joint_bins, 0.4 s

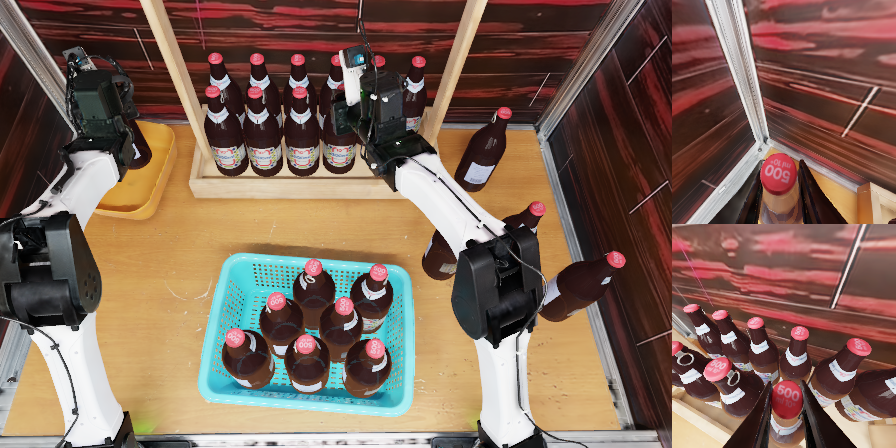R joints 22 128 112 -2 2 0, 616 -55 249, 89 33 -33, 35 -94 0, 28. L joints 5 129 104 9 -24 -8, 643 425 217, 83 48 -27, 50 -87 0, 35. Camera -7 -12 867, 48 -4 -88, -1 -100 3

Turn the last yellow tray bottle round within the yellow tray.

128 128 128 128 128 128 0 128 128 128 127 128 127 57
